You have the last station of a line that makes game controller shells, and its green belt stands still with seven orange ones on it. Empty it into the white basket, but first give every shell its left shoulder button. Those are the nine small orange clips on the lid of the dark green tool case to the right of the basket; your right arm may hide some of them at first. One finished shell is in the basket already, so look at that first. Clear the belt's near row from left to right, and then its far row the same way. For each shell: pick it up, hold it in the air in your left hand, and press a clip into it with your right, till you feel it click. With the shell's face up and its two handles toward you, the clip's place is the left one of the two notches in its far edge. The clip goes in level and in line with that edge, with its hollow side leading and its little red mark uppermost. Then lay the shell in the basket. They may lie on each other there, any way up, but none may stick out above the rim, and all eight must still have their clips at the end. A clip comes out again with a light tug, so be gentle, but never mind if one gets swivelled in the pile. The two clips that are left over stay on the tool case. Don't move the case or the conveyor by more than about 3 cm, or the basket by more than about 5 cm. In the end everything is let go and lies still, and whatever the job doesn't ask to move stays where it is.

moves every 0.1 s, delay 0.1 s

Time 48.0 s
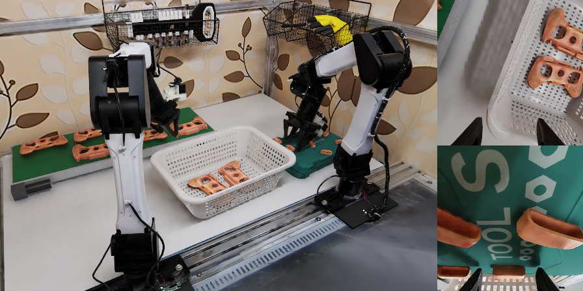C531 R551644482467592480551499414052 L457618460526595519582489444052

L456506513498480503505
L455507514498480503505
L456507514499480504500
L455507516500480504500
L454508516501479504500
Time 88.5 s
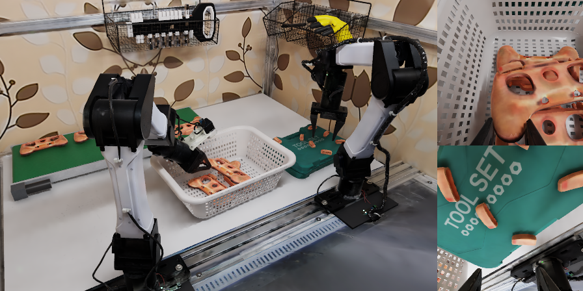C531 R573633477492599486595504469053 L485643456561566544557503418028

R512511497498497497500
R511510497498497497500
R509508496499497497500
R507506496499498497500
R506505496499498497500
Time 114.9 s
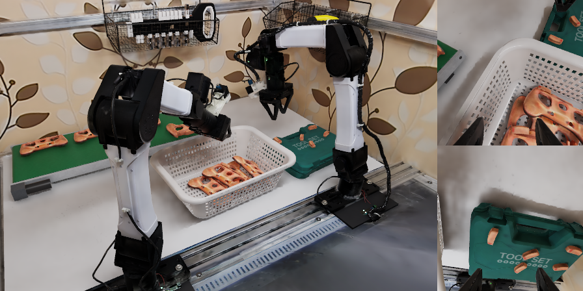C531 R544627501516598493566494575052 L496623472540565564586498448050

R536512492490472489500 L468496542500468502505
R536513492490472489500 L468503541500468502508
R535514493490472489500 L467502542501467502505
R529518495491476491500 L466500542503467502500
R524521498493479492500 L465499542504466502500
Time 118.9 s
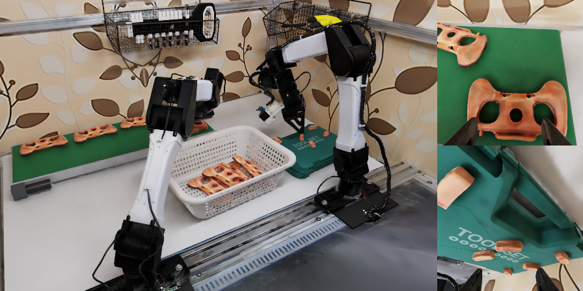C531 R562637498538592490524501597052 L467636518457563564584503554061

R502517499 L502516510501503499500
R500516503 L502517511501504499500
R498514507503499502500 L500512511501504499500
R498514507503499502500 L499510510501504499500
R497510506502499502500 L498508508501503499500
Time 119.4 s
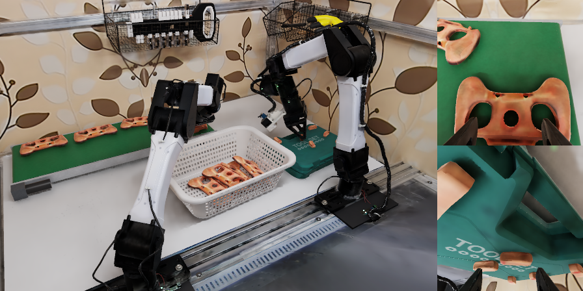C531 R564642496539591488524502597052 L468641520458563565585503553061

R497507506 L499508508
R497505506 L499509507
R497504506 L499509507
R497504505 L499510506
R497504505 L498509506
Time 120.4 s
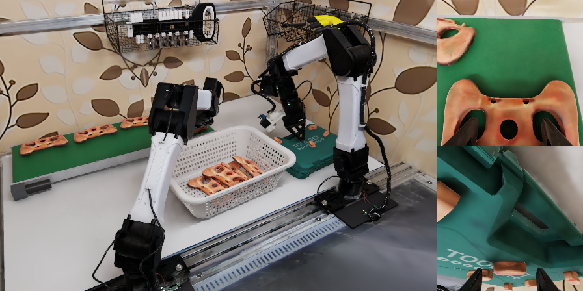C531 R563643498538592491523500597052 L467644522458563566585502552061

L500505503
L499504502
L500504501
L500504500
L500503499
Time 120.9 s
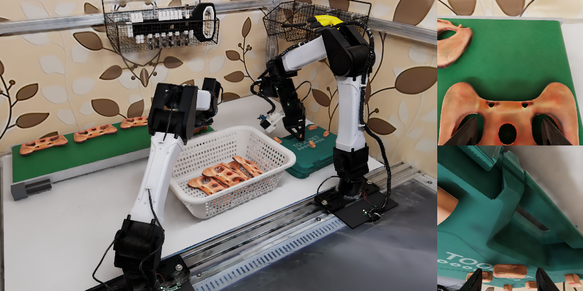C531 R563644498538592490523501597052 L467645523460563567586501551061

L501503499
L500503499
L500503498
L500503498
L500503499
L500503499
L500503499
L500503499
R500499500500500500460 L496505496497500499500
R500499500500500500460 L491507493495500498500
R500499500500500500467 L484507489493501497500
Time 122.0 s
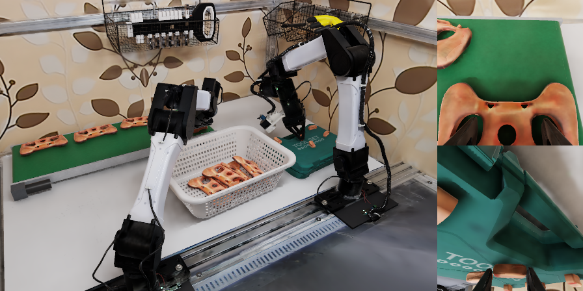C531 R563644498538592490523501597032 L467645523460563567586501550061

R500499500500500500471 L478507484490501496500
R500499500500500500471 L470506476486501494500
R500499500500500500471 L465506471483500493500
L463504466481501492500
L462504463479501492500
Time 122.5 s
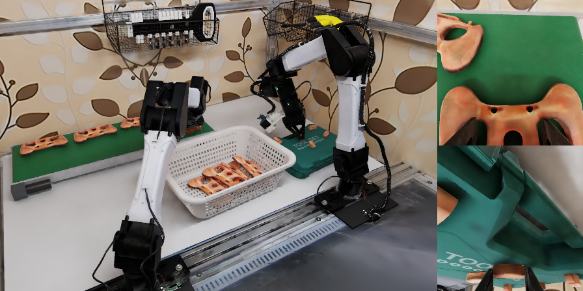C531 R563644498538592490523501597030 L458646521465569563587499549061

L464502461478502491500
L466501461478502491500
L468498461479503491500
L469496460479503491500
L480496466483502494500
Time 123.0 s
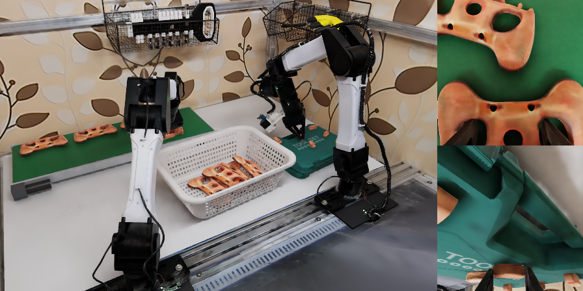C531 R563644498538592490523501597030 L443647513473583549587499549061

L482495468485502494500
L486496472486503495500
L487496474487503495500
L485496476489502496500
L487496483492501496500
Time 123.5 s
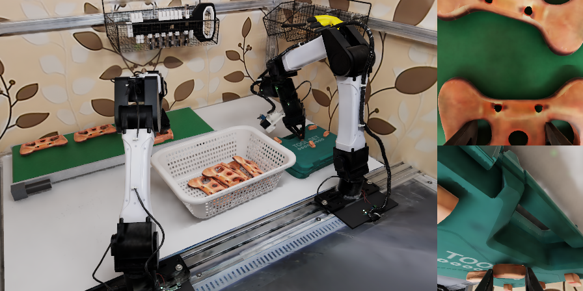C531 R563644498538592490523501597030 L434647504480592535588501548061

L490495488493501497500
L492495490494501498500
L493494491495501498500
L493493490496501498500
L492492491496500498500
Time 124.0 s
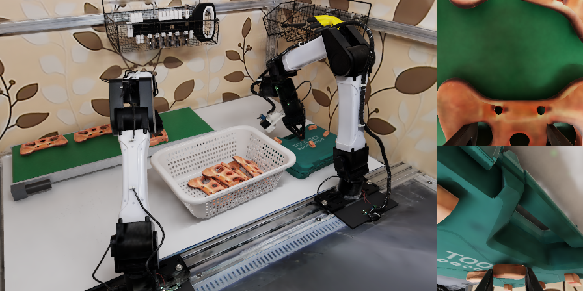C531 R563644498538592490523501597030 L431648500485595529588500547061

L491491492496500499500
L494491494
L497491496
L499491497
L499491498
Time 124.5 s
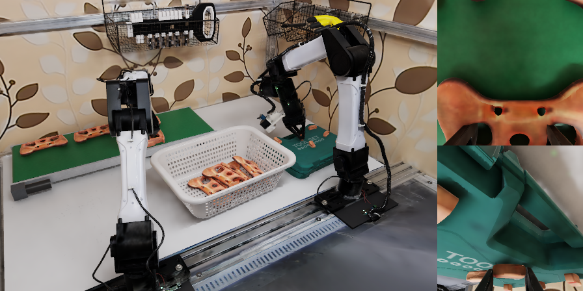C531 R563644498538592490523501597030 L428648499486596525589501547061

L499491498
L499491499
L499491500
L498491501
L499494501
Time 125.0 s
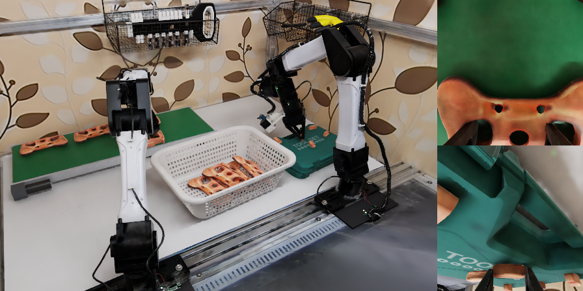C531 R563644498538592490523501597030 L429647498486596524589501546061

L499496500
L499496501
L499497501
L499497501
L499497501
L499497501
L499497501
L499497501
L499497501
L499497501
L499497501501500500460
L499497501501500500460
L499497501501500500460
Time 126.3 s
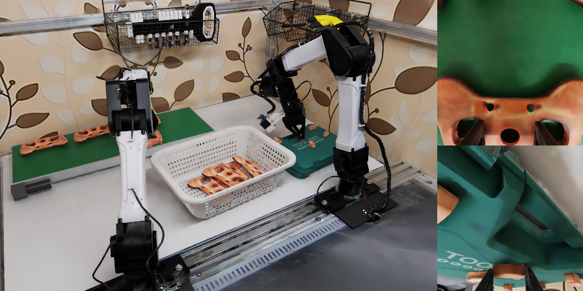C531 R563644498538592490523501597030 L428647498486596524589501547043

L500498501501500500460
L501498501501500500460
L502483499
L503468497
L499454488500504500490
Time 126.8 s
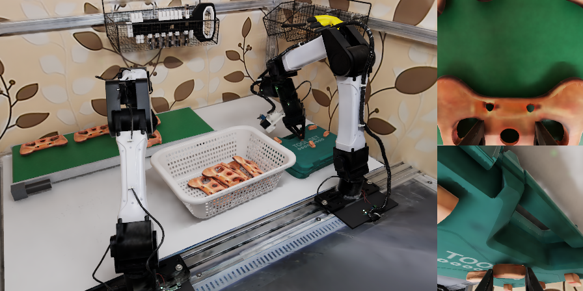C531 R563644498538592490523501597030 L428645498486596524588501547043

L495448479498509500490
L489464463494513500490
L483476456493516500490
L480488452493518499490
L488497467495515499490
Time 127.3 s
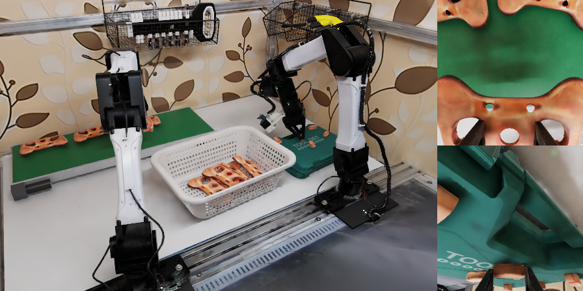C531 R563644498538592490523501597030 L422629489486596524593504538043

L489502473497516499490
L490504475498518499490
L487505469497520498490
L490500478499516498490
L486498478500516499490
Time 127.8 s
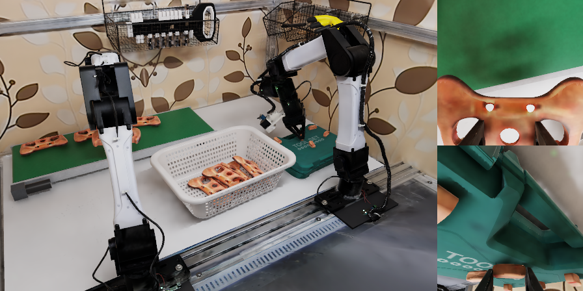C531 R563644498538592490523501597030 L414630475490598518598506521043

L487501475500517499490
L486505468498520498490
L490503476499516498490
L488502477499516498490
L489503475499518498490
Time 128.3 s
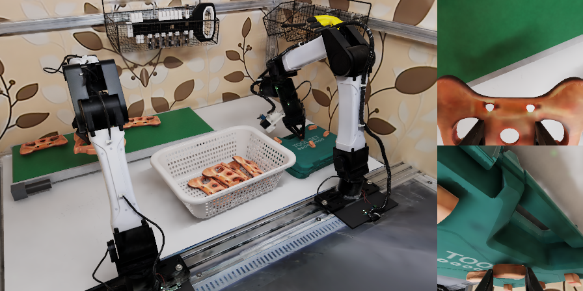C531 R563644498538592490523501597030 L405631463493598517600507505043

L487505468498520498490
L491504475499516498490
L489503475499516498490
L490504474499518497490
L488505467498520497490
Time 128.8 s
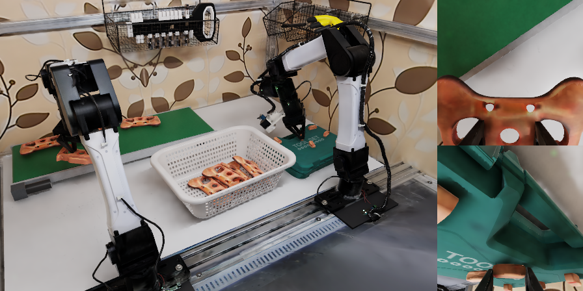C531 R563644498538592490523501597030 L397632453495599514599507488043

L492504474498516497490
L492504473498517497490
L493505471498518496490
L491507464496520496490
L495506471497516496490
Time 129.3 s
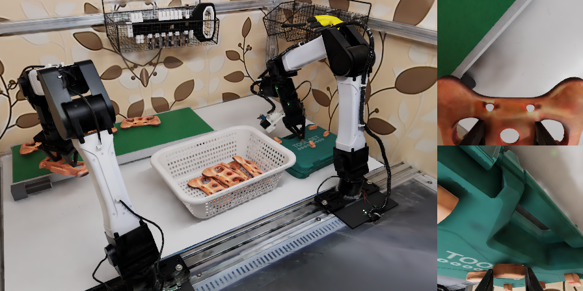C531 R563644498538592490523501597030 L389633442496599512595508471043

L495506471497517496490
L495508470497518496490
L492509464496520496490
L496508471497515495490
L495510471496516495490
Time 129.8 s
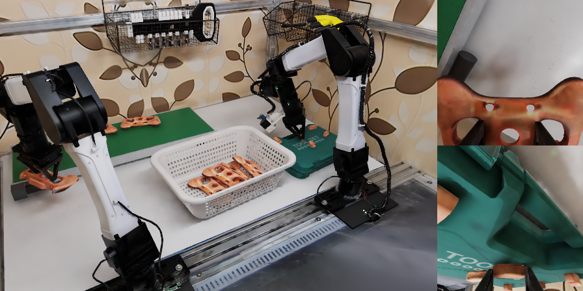C531 R563644498538592490523501597030 L380635429497600509589507455043

L495514470496518495490
L493519465495520495490
L497519471495516495490
L498525476495515495490
L499529483496515495490
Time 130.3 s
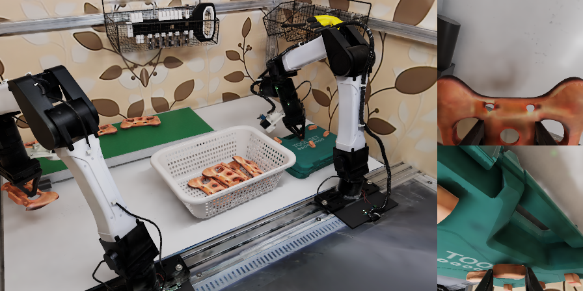C531 R563644498538592490523501597030 L373637418497600506580506441043

L500533484496515495490
L501530487496512494490
L503530490496509494490
L506529495497508495490
L509529497497507494490
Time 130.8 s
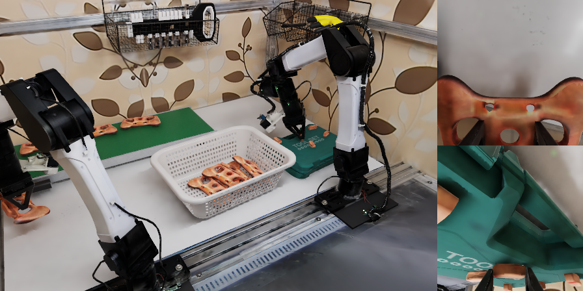C531 R563644498538592490523501597030 L370642413497600504571505430043

L510528497497506494490
L509524498497505494490
L510524498497504494490
L511524498497503493490
L512526498497502493490
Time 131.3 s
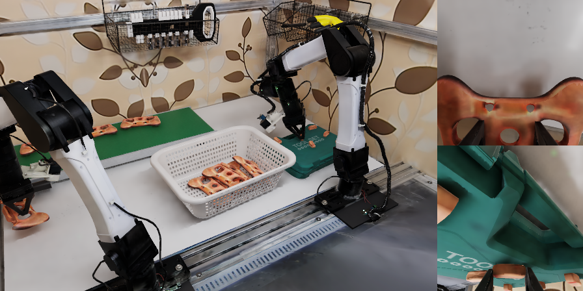C531 R563644498538592490523501597030 L369646413496600503567505426043

L512525498498502493490
L512522498498502493490
L512518499498501493490
L512517499498501493490
L513516498498501493490
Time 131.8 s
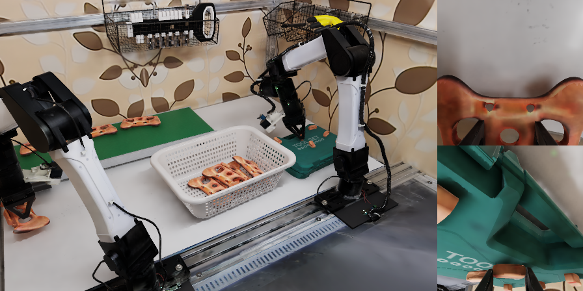C531 R563644498538592490523501597030 L369649413496600503566505425043

L513516498498501493490
L512514498498501493490
L509509500499500495490
L506503501500500497490
L505499501
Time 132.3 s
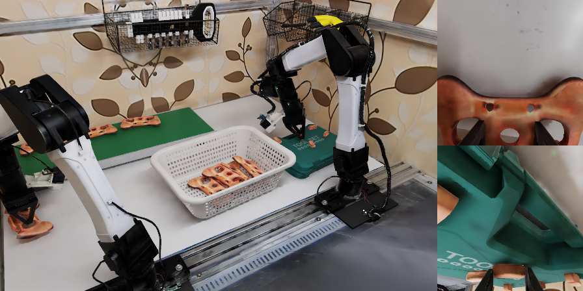C531 R563644498538592490523501597030 L371653412500600500566500425043

L504499500
L503499500
L502499500
hold
hold
